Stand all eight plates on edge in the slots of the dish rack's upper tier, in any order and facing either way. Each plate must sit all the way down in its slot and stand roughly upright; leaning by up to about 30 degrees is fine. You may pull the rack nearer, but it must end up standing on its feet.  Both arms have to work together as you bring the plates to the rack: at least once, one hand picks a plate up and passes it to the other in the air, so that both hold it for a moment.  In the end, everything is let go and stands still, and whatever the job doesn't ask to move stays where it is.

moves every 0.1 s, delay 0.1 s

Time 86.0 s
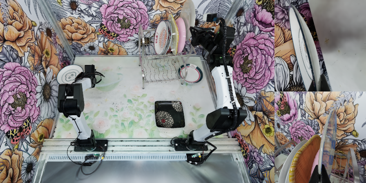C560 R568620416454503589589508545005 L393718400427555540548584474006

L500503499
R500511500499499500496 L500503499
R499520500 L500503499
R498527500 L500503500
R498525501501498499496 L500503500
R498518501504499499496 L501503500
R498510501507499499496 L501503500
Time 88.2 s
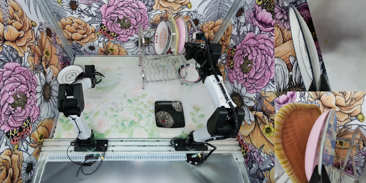C560 R567644415454507589589499546005 L393718400427555540548584473006

R499504502
R499504502
R499504502
R499504502
R499504502
R499504502
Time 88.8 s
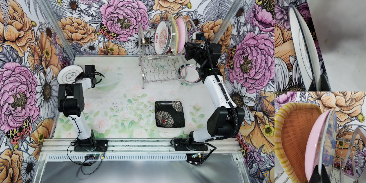C560 R567644415454507589589498546005 L393718400427555540548584473006

R499504502
R499503502
R499503502
R499503502
R499503502
R499503502
R499503502
R500503501
R499503501
R500503501
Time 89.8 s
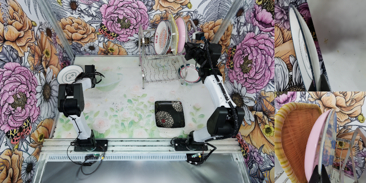C560 R567644415454507589589498546005 L393718400427555540548584473006

R500503501
R500503500
R500503500
R500503500499500500514
R500503500499500500514
R500503500498500500511
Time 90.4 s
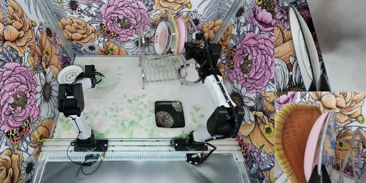C560 R567642416454504589589496546017 L393718400427555540548584473006

R499508499496500500500
R499511499494500500500
R499511499494500500500
R503511488494499500500 L512493499501502497495
R506510477495497498500 L523487498503504493495
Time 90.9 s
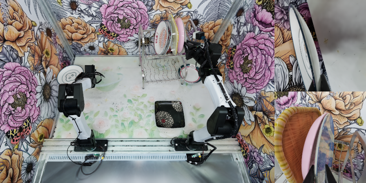C560 R567643416454505589589496546017 L393718400427555540548583473006

R514512461498496490500 L540470499507507489495
R518514449501496482500 L553450502513509486495
R523519445505497473522 L559433505518510485495
R529524447507500468522 L560427506521509485495
R530537460506501465512 L558429505520509484495
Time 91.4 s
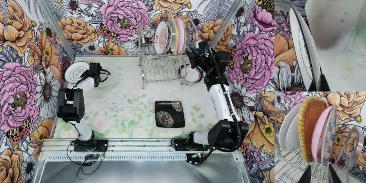C560 R574646398454512588584476548038 L412704402440558555555580476006

R529546471504501464500 L557434502519509484495
R529556485503500463500 L556435500518510484495
R530561493502500462500 L556433499518510484495
R531563501501499462500 L556429499518511484495
R532563506501499462500 L556426498519511484495
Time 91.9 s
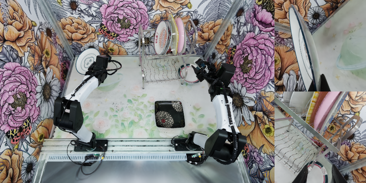C560 R583661391461524589568442545039 L433684405457554573564575483006

R535567513500499462500 L555425496519512483495
R538570516500499462500 L555425494518512483495
R540567518501498461500 L554424493518512483495
R541564518501498461500 L554423492518512482495
R542563516501497462500 L554423491518513482495
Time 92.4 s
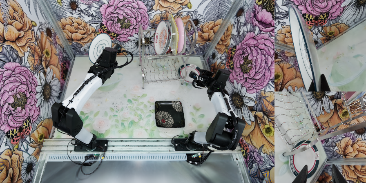C560 R594687397471540587534420549039 L456660406478543588573567486006

R542563515500497464500 L554423490518514482495
R538560511498498469500 L554427491518514482495
R534558508497498473500 L555431492517514482495
R527550503495499481500 L554438495516514483495
R523545499494501487500 L554441496516514483495
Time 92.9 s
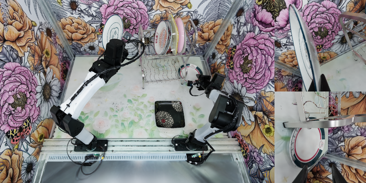C560 R605711403482552584500415552039 L477633403499525597582555486006

R516530497495502492500 L552442496516515482495
R512517496497502495500 L551440495517515482495
R509509496499502497500 L551439495518515481495
R508508496499503499500 L551439494518515480495
R508509495498503499500 L553444494517516478495
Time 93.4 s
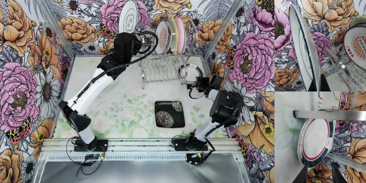C560 R608717404485555582491416554039 L498615403518507598589542481006

R507510494497503500500 L554448494516517477495
R506511494497503500500 L555464498512516476495
R503509495497502501500 L556477501507516476495
R501506497 L552499507501513478495
R500502499 L547514511496511480495
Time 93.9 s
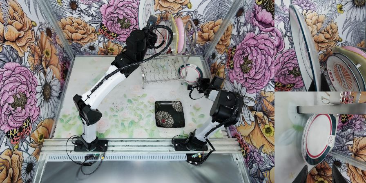C560 R610720403487556582492417556039 L517609405530494595593526472006

L536523512493508484495
L526523511492506486495
L517515507494504489495
L513507503496504491495
L508496499499503493495
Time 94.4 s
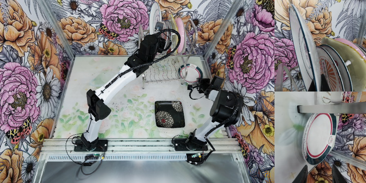C560 R610720403488556582492417556039 L528626413533503594594511467006

L506490496501503494495
L504486495502504495495
L504485494503504496495
L504485494503504496495
L504485495503504496495
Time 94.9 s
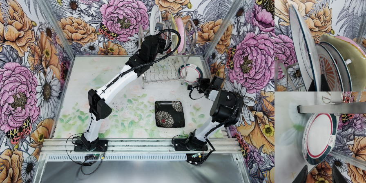C560 R610720402488557581493418556039 L529627413533504594594507467006

L504485495503503496495
L503487495503503497495
L502492497502502498495
L502497498
L501498499
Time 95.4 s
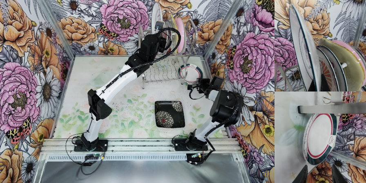C560 R610720402488557581493418556039 L530624412535501594593505465006

L500498499
hold
hold
hold
hold
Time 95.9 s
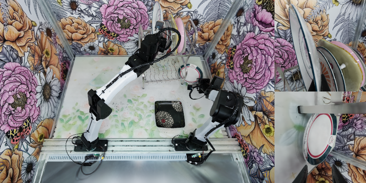C560 R610720402488557581493418556039 L530624412536500593593505464006

hold
R500509502 L501512500496499500495
R500519504 L503523501493499499495
R500525506 L504533502489500499495
R500524509 L504538502487500499495
R502514514504501498500 L502534502487499500495
R502509518506501498500 L501534502487499502495
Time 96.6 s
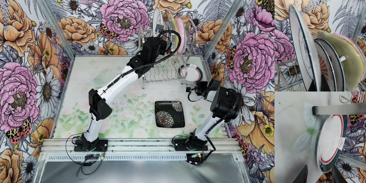C560 R610730402487560579495420560039 L532631412536507593593500464006

R500503522505500497500 L501534502488499504495
R499499524505500497500 L501536502488499506495
R500495525504500498500 L501536503488499507495
R500496523503501498500 L502536503489499507495
R501496517503501498460 L502530504491499506495
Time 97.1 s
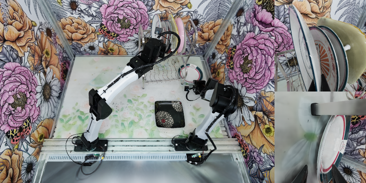C560 R610734409487558581494418557039 L531639412535518592593498464006

R500496512502501499460 L501523504493499505495
R501495508502501499483 L501516503495499504495
R502492509503500498500 L500511503497499503495
R502491509503500498500 L500509503498499502495
R502491509503500498496 L500510503498499502495
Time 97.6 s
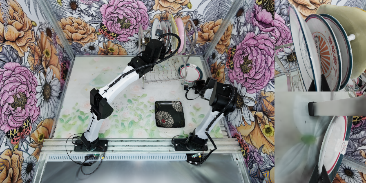C560 R609735409487558580494419558005 L532642412535523591593498464006

R512488510503500498495 L500509503498499502495
R522485511504500498495 L500508503
R526480509504500498495 L499505502
R526475506504499498496 L498501501
R516469502505497499496
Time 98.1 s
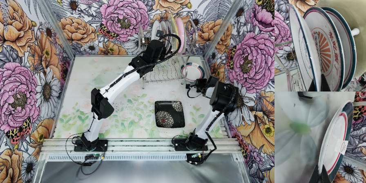C560 R615734411490560580495420559005 L532645413534525590593499465006

R506465501505495499496
R501461500506495499495
R498459504508494498495
R500458506509495498496
R500460507509495497495
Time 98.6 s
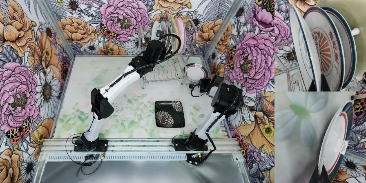C560 R618731409490562578497422562005 L532645413534525590593499465006

R500461506509496497496
R501460506509496497496
R502458506509496497495
R502458506509496497496
R502460506510496497495
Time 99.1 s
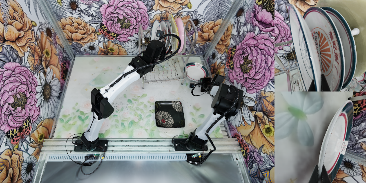C560 R618728409489563577497422563005 L532645413534525590593499465006

R502463507510496497496
R501467507510496497496
R501468507509496497495
R501468508510496497495
R501468508510496497495
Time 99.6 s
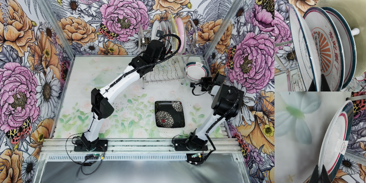C560 R618726408489563577497422563005 L532645413534525590593499465006

R501470508509496497495
R501478507507497498495
R501489505504498499495
hold
R500504499
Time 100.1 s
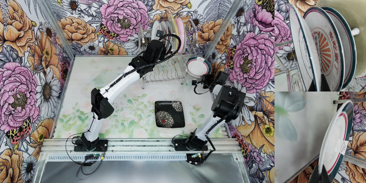C560 R618717410487556582493417555005 L532645413534525590594499465006

R501504499
R501504499
R500504499
R500504499
R500504499
R500504499
R500504499
R500504499
R500504499
R500504499
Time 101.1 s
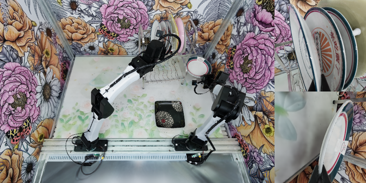C560 R618717411487556582492417555005 L532645413534525591594500465006

R500504499
R500504499 L501500499500501500514
R500504499 L501500499500501500514
R500503499 L501500499500501500511
R500503499 L500504499
R500503499 L500505498
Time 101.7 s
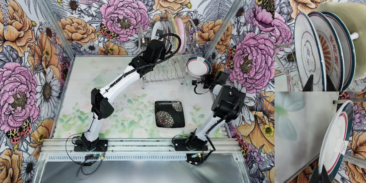C560 R618717410487556582492417555005 L532643413534523591594498465018

R500503499 L500505498
R495493499500500512495 L498503494
R491482498500499524495 L496500491499500501500
R495461506500502535496 L494495483501501502500
R500442515501504540495 L493489476503502504500
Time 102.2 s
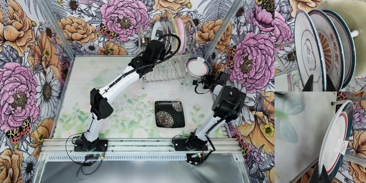C560 R618717410482555582503417556005 L531644412534524591594499465018

R500425527503505537495 L495485461508509510500
R495422530502504535495 L498482450513515516500
R488424526500502534495 L501489449516519520513
R484426521500500533495 L506493454518522522513
R479426512499499531495 L510507462519523524515
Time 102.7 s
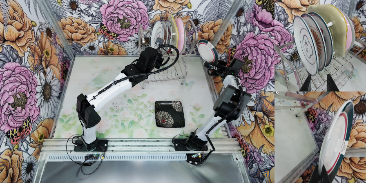C560 R623687421472539588538420547005 L529640395543522588587517453027

R477423506500498529496 L512519466519524525509
R475421499500497527495 L512528466519525526505
R474418493501496526495 L512530465519525525500
R469415488501495524495 L511529465520526524500
R465411483502494523496 L510530465521526523500
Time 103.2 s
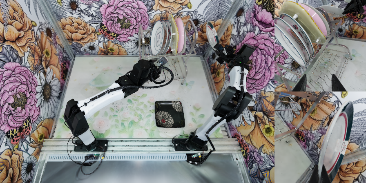C560 R619658425461525589563437545005 L530652380561524576557553437039

R459410480502493520496 L509534466521526522500
R454410476503493519496 L508538467521526522500
R452416475502492517496 L508541467521526522500
R451423474502492516495 L507542467522527521500
R452431475500492515495 L506543467522527520500
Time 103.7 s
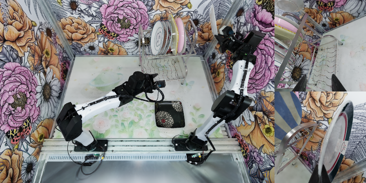C560 R607634423452514587572450548005 L530668370573529562522576439039

R453439475498492515496 L506544467522527520500
R454445474496492516495 L505545467523527519500
R454449474495492516496 L505546466523528519500
R454455474493492516496 L503548466523528518500
R453458474492492516495 L503548466523528518500
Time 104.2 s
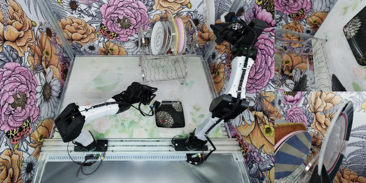C560 R590615418441507580575468558005 L530690357581539544479589460039

R456466476490493515496 L502551467522528517500
R460476479488494514495 L502555467521528518500
R468489485486496512495 L500558469516525517500
R474500491485497511495 L499561470513523517500
R483512498484499509495 L497555473507518515500
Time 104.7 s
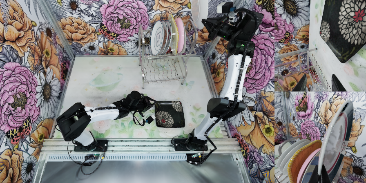C560 R575608413432506573572488568005 L528708345583547530453588491039

R489519503483501507495 L496548476504515512500
R495524507485502505496 L498533483501510508500
R499526508486503503496 L499523488499507505500
R500523507488503502496 L500517491498505504500
R501522507490503501496 L500516491497504503500
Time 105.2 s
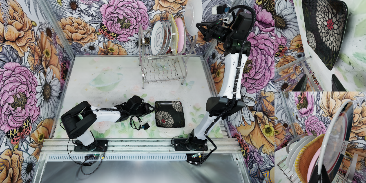C560 R573616415431514571572506569005 L528716341582552525446584501039

R500516505493502501496 L499517491497504504500
R499510502495502500496 L499517491496503504500
R498505500 L499515492497503504500
R498502499 L498511494497502503500
R498501499 L498507497
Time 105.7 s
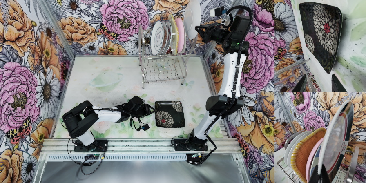C560 R574620416432518571573511567005 L528719339581554522444583501039

R497500499 L498505498
R497500499 L498504499
R498499499 L498503500
R499498499
R500497499
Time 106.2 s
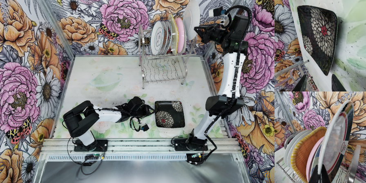C560 R573621416433519571574512567005 L527720339581555521443582501039

R500497499
R500497499
R500496499
R500496499
R498508499502499500496 L503507500
R497521499502498500496 L505516499
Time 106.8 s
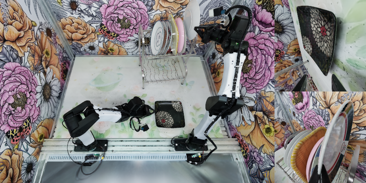C560 R573621416433519572574511566005 L527720339580556520443582500039

R495531499 L507520500501499499500
R493525496504498500496 L510518499502498498500
R493512494508498498496 L514510501503498496500
R494505492509499498496 L517505504503497495500
R495501493510499496496 L518503506503496495500
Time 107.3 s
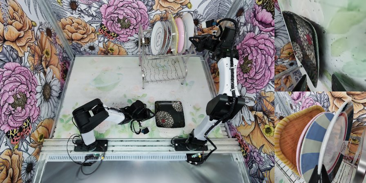C560 R572639418432523569573516566005 L529732336578559518440580500039

R495503493509500495496 L519501507502496495500
R497505495507500495496 L522495508503497494500
R499507495506500495496 L522494509502497495500
R499507495505499495496 L520494507502497496500
R499511496504500495496 L519495506501497497500
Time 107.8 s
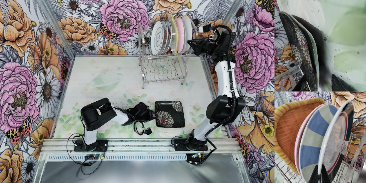C560 R572643417432522570573510567005 L534734337580557519442581501039

R500509497502500497496 L514495505501497498461
R500508497 L510495505500497498461
R500507498 L506495506500496498483
R500507498 L507492506501497497495
R500507498 L507492505502498498495
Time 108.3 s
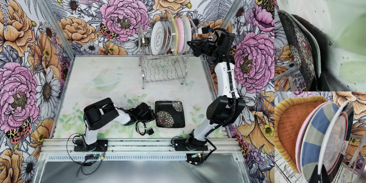C560 R571644417432522570573505568005 L536735337580557519442581499006

R500507498 L507492505502498498495
R500506498 L505481506503498497495
R500505498 L503472505503499496495
R501505499 L502472505503499496495
R501504499 L501465505503499496495
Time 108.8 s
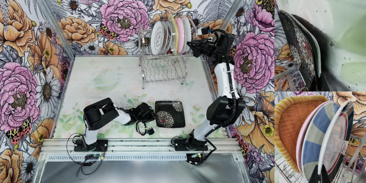C560 R571644416433521571573503568005 L536735337579559520441580497006

R501504499 L501460505504500494495
R501504499 L502456506504500493495
R500504499 L506458506505501492495
R500504499 L508456506505501490495
R500504500 L510454507506501489495
